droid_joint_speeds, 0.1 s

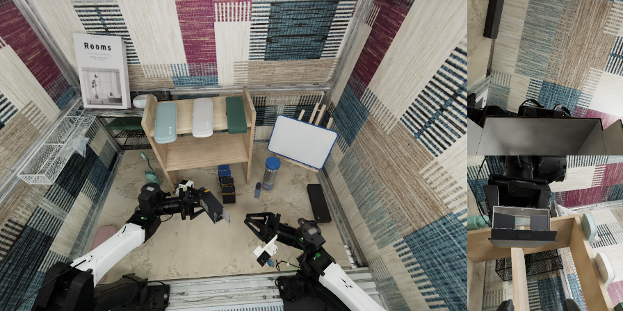R joints 32 29 13 24 -36 -80, 167 -95 264, 39 91 11, 5 -14 99, 32. L joints -20 72 36 26 62 -94, 253 53 245, 13 -99 -8, 25 -5 97, 61. Camera -83 -31 900, 64 -4 -77, -6 -100 0

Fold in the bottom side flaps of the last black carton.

[0.02, -0.03, -0.01, -0.01, 0.06, -0.02, 0.66, 0.01, 0.00, 0.03, -0.08, 0.01, 0.02, 0.37]
